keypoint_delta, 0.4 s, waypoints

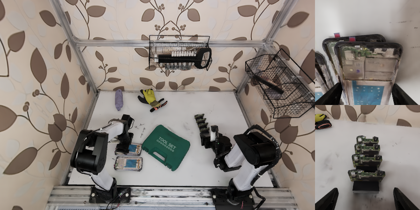R 309 856 469, -15 38 91, 99 0 16, 82. L -189 878 394, 0 100 -1, 14 1 99, 73. Camera 899, 0 77 63, 100 1 0

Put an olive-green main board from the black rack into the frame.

R498507512504500502495500500 L499477500500500495501501507
